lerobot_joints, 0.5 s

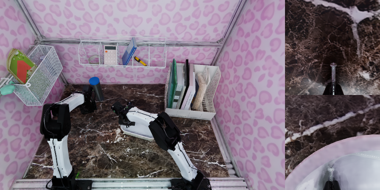R joints 47 133 103 -45 15 52, 374 37 18, 35 2 -94, -11 -99 -6, 3. L joints -3 124 90 -43 -7 -22, 457 306 16, 21 12 -97, 35 -94 -4, 6. Camera -107 -46 876, 64 -1 -77, -1 -100 1
{"right_j1.pos": 47.0, "right_j2.pos": 133.2, "right_j3.pos": 103.4, "right_j4.pos": -45.2, "right_j5.pos": 14.6, "right_j6.pos": 52.2, "right_grip.pos": 3, "left_j1.pos": -3.0, "left_j2.pos": 124.2, "left_j3.pos": 90.0, "left_j4.pos": -42.7, "left_j5.pos": -7.3, "left_j6.pos": -21.9, "left_grip.pos": 7}

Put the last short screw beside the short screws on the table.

{"right_j1.pos": 46.8, "right_j2.pos": 129.4, "right_j3.pos": 111.9, "right_j4.pos": -57.6, "right_j5.pos": 14.5, "right_j6.pos": 52.0, "right_grip.pos": 0, "left_j1.pos": -3.0, "left_j2.pos": 121.4, "left_j3.pos": 95.9, "left_j4.pos": -51.5, "left_j5.pos": -7.3, "left_j6.pos": -21.9, "left_grip.pos": 21}
